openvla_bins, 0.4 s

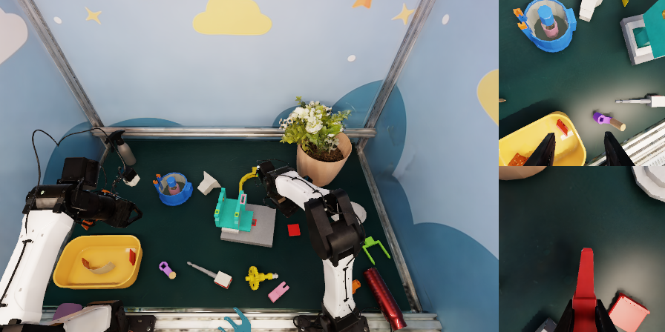R 151 154 969, 37 43 82, 56 60 -57, 20. L -333 131 749, 28 26 92, 90 26 -35, 48. Camera 898, 0 -63 -77

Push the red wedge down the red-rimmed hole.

114 121 103 118 96 82 0 166 131 123 124 181 137 110
